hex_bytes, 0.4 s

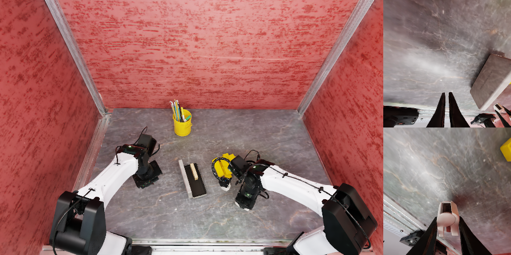R 219 827 291, 1 100 -4, 49 3 87, 33. L -145 790 359, 15 99 8, 85 -17 50, 5. Camera 888, 1 78 63, 100 -1 0

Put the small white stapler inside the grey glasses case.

A797917F28097FFA79AE4800800800800800800F61
